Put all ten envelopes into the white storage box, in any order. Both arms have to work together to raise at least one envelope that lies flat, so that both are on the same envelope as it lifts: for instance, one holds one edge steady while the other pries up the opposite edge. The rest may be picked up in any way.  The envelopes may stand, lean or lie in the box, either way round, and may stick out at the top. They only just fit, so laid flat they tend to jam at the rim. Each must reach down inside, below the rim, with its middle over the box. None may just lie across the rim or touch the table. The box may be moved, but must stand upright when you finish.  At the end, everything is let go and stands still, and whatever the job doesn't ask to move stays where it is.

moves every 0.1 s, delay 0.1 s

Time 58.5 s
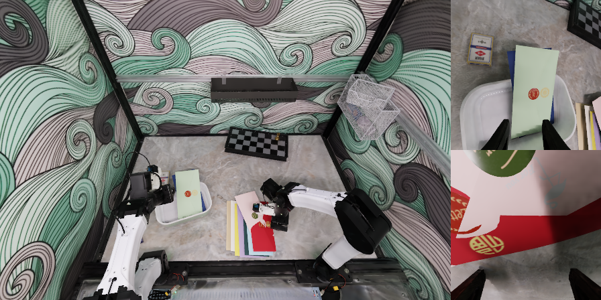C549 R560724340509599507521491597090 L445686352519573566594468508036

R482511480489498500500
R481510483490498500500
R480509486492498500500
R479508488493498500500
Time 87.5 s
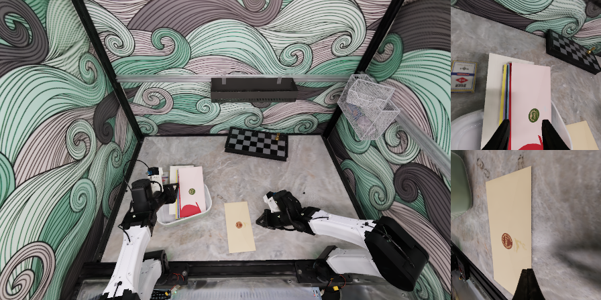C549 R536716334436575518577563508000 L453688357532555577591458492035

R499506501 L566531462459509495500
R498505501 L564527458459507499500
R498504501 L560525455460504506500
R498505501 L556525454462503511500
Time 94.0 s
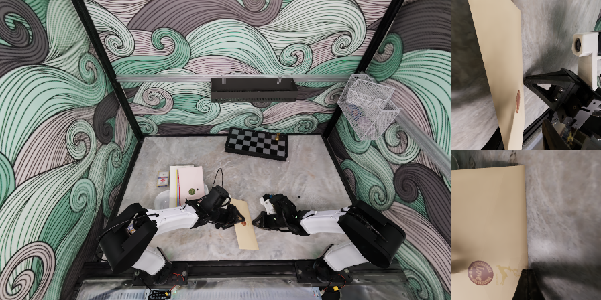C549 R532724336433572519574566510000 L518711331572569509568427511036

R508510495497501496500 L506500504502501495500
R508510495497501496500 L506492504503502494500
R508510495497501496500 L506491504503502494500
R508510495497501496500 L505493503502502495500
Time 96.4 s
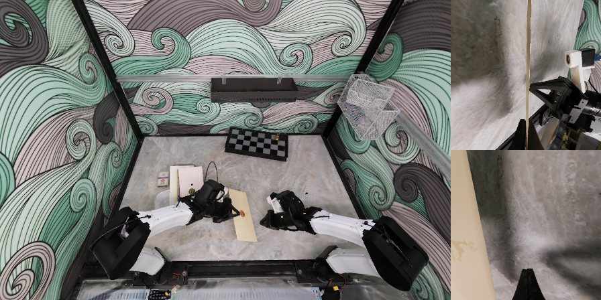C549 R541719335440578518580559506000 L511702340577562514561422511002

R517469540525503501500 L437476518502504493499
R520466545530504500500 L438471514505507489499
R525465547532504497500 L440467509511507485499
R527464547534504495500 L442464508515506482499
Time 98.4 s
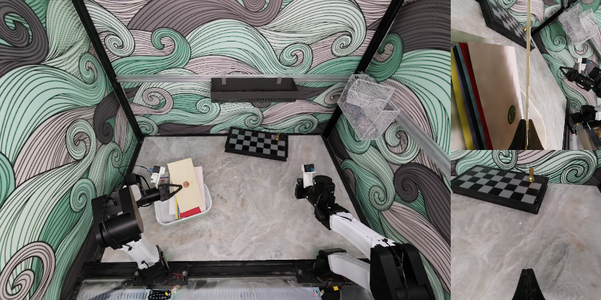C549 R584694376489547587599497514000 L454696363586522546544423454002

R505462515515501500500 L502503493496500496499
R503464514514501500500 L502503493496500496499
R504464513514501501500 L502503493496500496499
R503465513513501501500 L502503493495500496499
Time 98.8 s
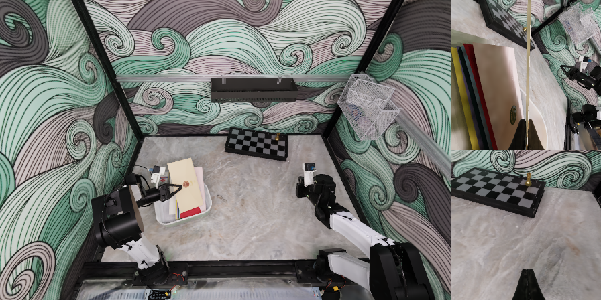C549 R584693376489545588599496514000 L454696363586522546544423454002

R502468511512501501500 L502502494495500496499
R500475508510500501500 L502501495496500497499
R500484504507500501500 L502499496498500497499
R500491501503500500500 L501499498
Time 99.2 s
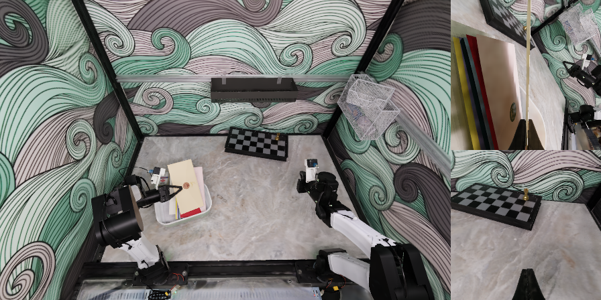C549 R585686379490537592599496513000 L454697362586521546543421456002

R500496500
hold
R500502499
R500504499
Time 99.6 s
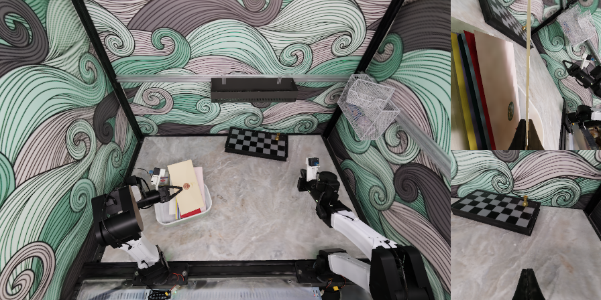C549 R585684380490535593599495513000 L454697361587520546542420456002

R500504499
R500504499
R500504499
R500503499
R500502499
hold
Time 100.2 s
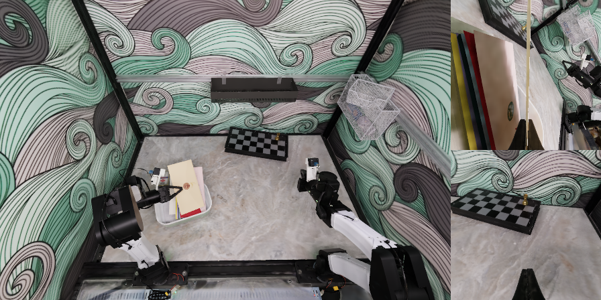C549 R585685380490536593599495513000 L454697361587520546542420456002

hold
hold
hold
hold
R500500500501500501540 L502496498499500500536
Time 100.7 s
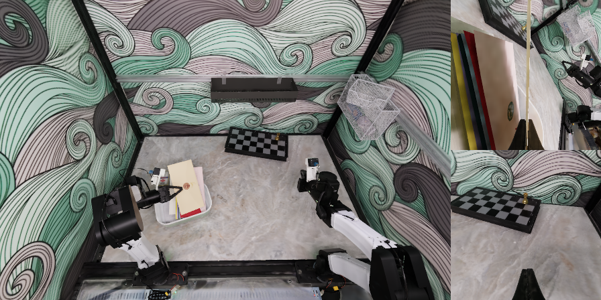C549 R585685379490536593599495513000 L454697361587520546541420456002

R500500500501500501540 L504493496499500500536
R500500500501500500540 L502497499497493511524
R500500500501500500540 L500502502494485521500
R499500500501500500540 L494508507493479531500
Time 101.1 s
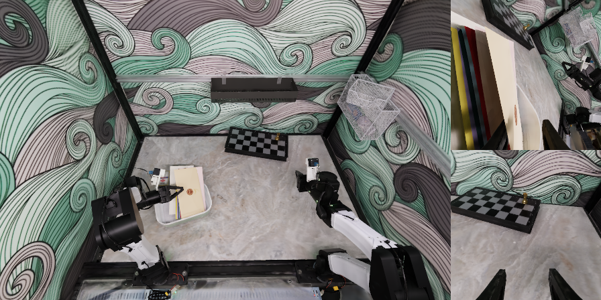C549 R585685379490536593599495512065 L455696359583526549547420462036

R499500500501500500525 L487512515491475535500
R499500500500500500509 L479514514490473535500
L474514509489471534500
R499502499 L473506501490474531500
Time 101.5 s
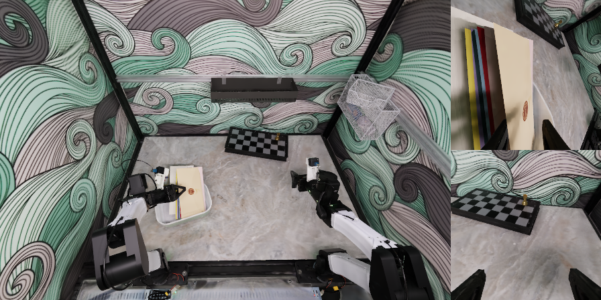C549 R585684380490535593599495512089 L454697361561553559575437479036

R499502499 L474500493491476528500
R500502499 L476488485492480523500
R500502499 L478475481495483520500
R500502499 L480473501492486517500
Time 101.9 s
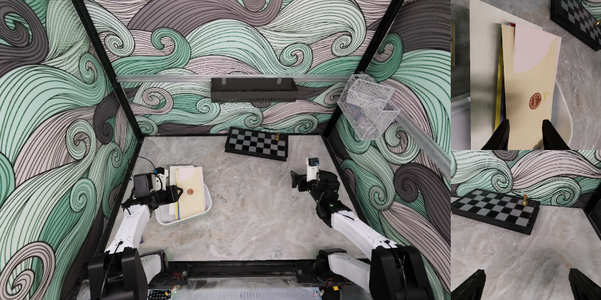C549 R585684380490535593599495512089 L451696357540568562588452497036

R500502499 L484480520486489515500
R500502499 L485488544481489517500
R501502500 L485495556479487519500
L483494557482486523500
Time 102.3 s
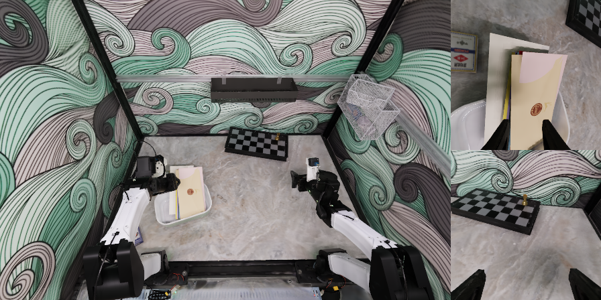C549 R585684380490535593599495512089 L448690368525583550593465512036

R500502499 L481485557488486525500
R499502499 L481485550492486524500
R500502499 L482490543493486523500
L483493531494487520500
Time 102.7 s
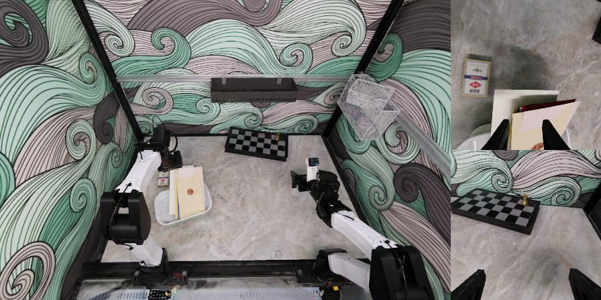C549 R585684380490536593599495512090 L446687386507590542596482522036

L485493526496488518500
L487493513498491514500
L489493505500493511500
L491494499501496508500
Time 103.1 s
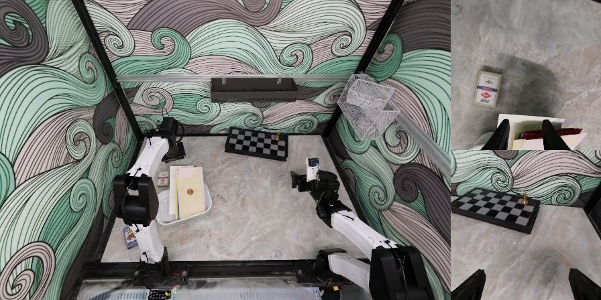C549 R585685380490536593599495512090 L444686395494593537595494531036

L493493501502497507500
L495492503502498506500
L495492503503498506500
L496493503503498505500
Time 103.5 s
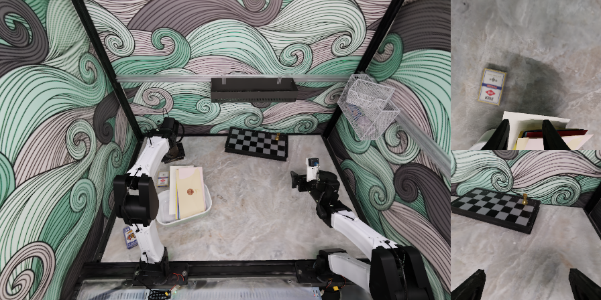C549 R585685380490536593599495512090 L442686394490593536594498533036

L497495503502499504500
L498495503
L499496502
L500498501
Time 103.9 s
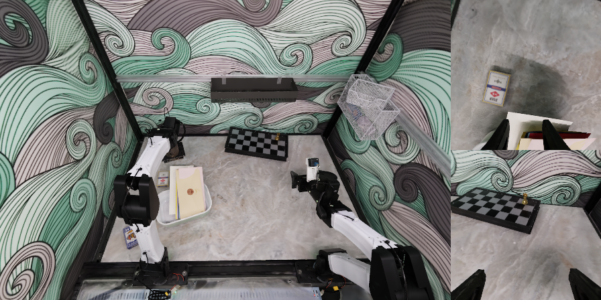C549 R585685379490536593599495512090 L441685394486592537594501534036

hold
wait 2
L501508504
L501517507
L501526507
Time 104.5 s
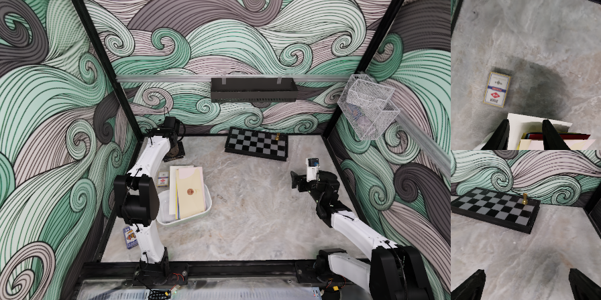C549 R585685379490536593599495512090 L441685395486591538594500534036

L500535504
L501535500
L501532498
L503525493
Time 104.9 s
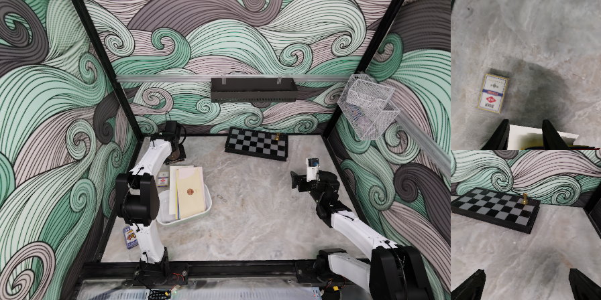C549 R585685379490536593599495512090 L441692395486591538594501534036

L505520490
L506514487
L505507486
L504502485
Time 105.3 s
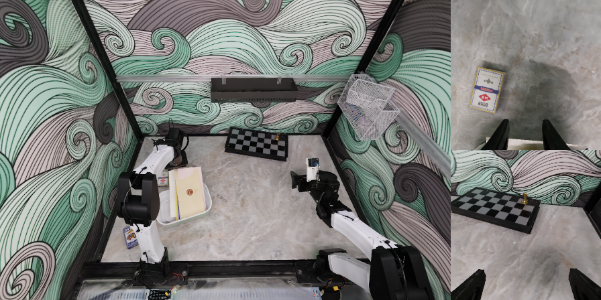C549 R585685379490536593599495512090 L443699393486592535594502533036

L504502485
L503502488
L502503489
L501498494
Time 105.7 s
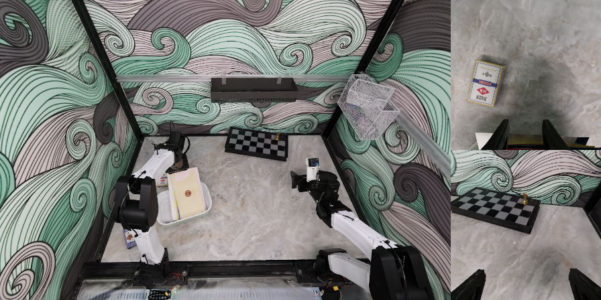C549 R585685379490536593599495512090 L444700389486592537594501533036

L499493496
L499481496
L499469496
L501460492
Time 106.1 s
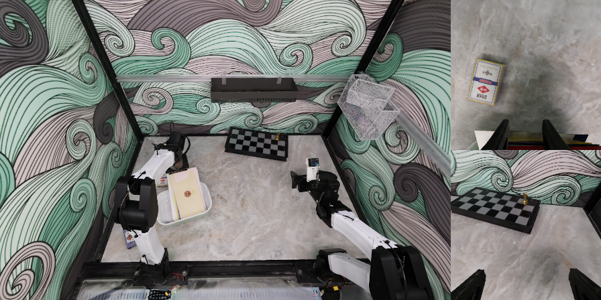C549 R585685379490536593599495512090 L445698389486592537594501534036

L502457487
L497471480505503498500
L492484479510506497500
L486497476518512497500
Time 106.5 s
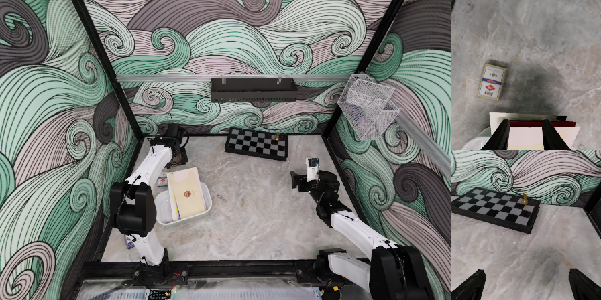C549 R585685379490536593599495512090 L445687387487590542594498533036

L484502482525516498500
L482499489531518501500
L484491497537519503500
L486485503538516506500
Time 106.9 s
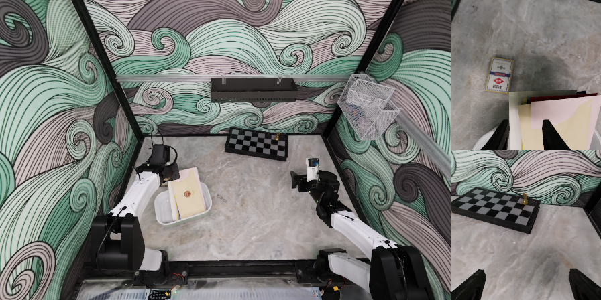C549 R585685379490536593599495512090 L438691375493579562597492521036

L488482504537514507500
L492480505532512507500
L493479504529509507500
L497480506521507505500
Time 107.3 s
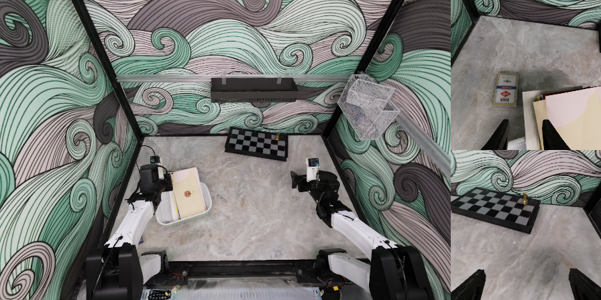C549 R585685379490536593599495512090 L434691372495558581599493511036

L500483507514506504500
L501486507509505503500
L500492504506504502500
L500495502504503501500
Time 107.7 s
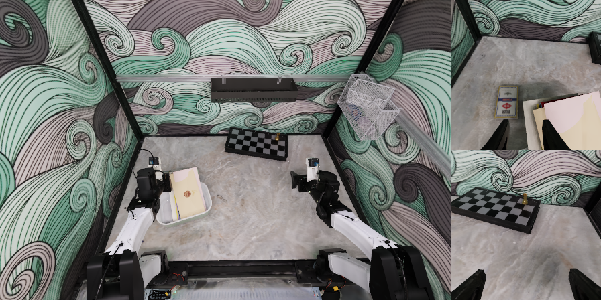C549 R585685379490536593599495512090 L434687373496551586600495507036

L499497501503502501500
L500499500502502501500
hold
hold
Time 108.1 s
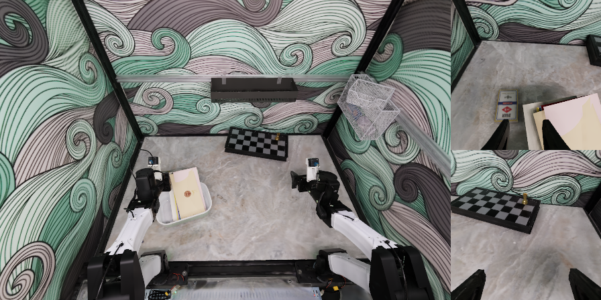C549 R585685379490536593599495512090 L434687374497548587600496506036

hold
hold
hold
hold
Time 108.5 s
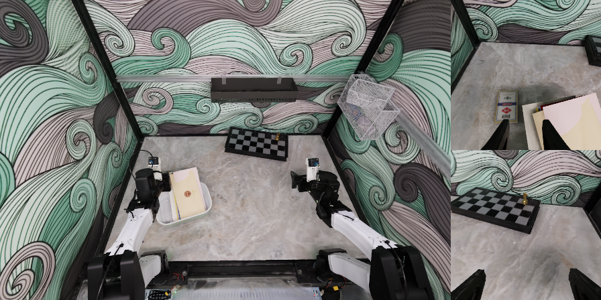C549 R585685379490536593599495512090 L434686374498548588600496505036

hold
hold
hold
hold
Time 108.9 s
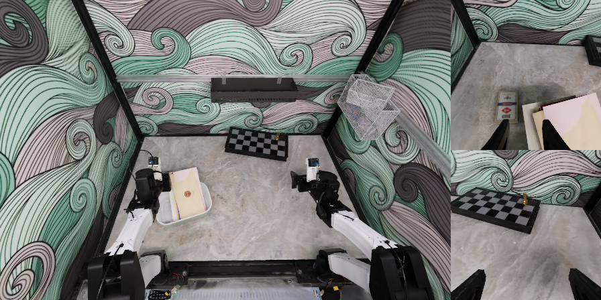C549 R585685379490536593599495512090 L434686374498548588600496505036

hold
hold
hold
hold
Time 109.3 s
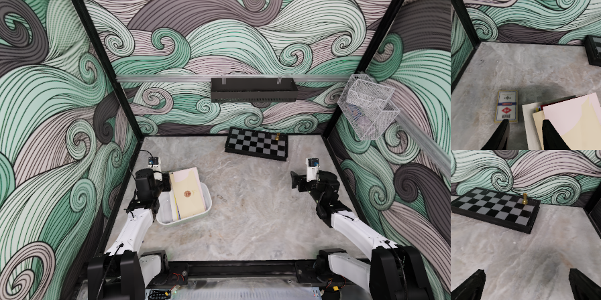C549 R585685379490536593599495512090 L434686374498548588600496505036

hold
hold
hold
hold
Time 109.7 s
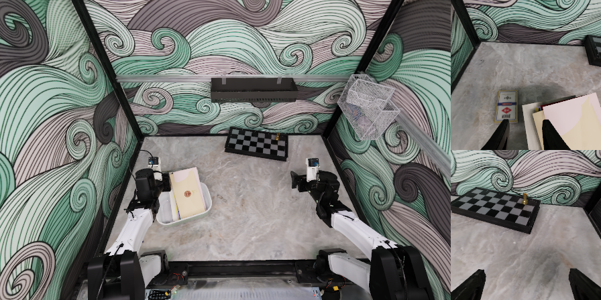C549 R585685379490536593599495512090 L434686374498548588600496505036

done
